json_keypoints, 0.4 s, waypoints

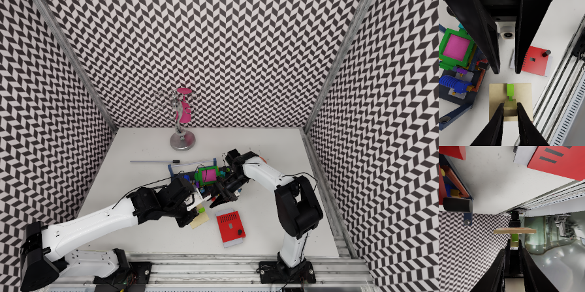R 214 -23 149, -43 76 -48, -87 -49 0, 27. L 175 35 153, 25 -42 -87, -87 -50 -1, 20. Camera -107 -60 880, 63 0 -77, 0 -100 -1
{"right": {"points": [266.4, -113.8, 206.8, 234.8, -11.0, 148.6, 193.8, -34.3, 148.8]}, "left": {"points": [145.2, 86.3, 257.1, 157.9, 25.6, 152.5, 192.3, 45.3, 152.7]}}

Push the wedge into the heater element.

{"right": {"points": [263.8, -109.9, 206.2, 231.2, -7.8, 147.2, 189.9, -31.9, 147.6]}, "left": {"points": [145.8, 85.9, 258.1, 163.2, 28.1, 153.5, 187.4, 42.2, 153.4]}}
